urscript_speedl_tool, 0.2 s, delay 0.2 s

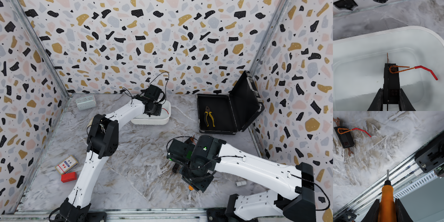R 114 675 236, 1 100 0, 75 -1 -66, 20. L -50 786 687, 12 82 56, 98 0 -21, 23. Camera 855, 2 75 66, 100 -3 0

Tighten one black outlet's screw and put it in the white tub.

speedl(in_tool([0.000, 0.000, 0.000, 0.00, 0.00, 0.00]), a=5) # right
rq_move(255) # right
speedl(in_tool([-0.003, 0.002, 0.002, 0.00, -0.01, -0.01]), a=5) # left
rq_move(255) # left
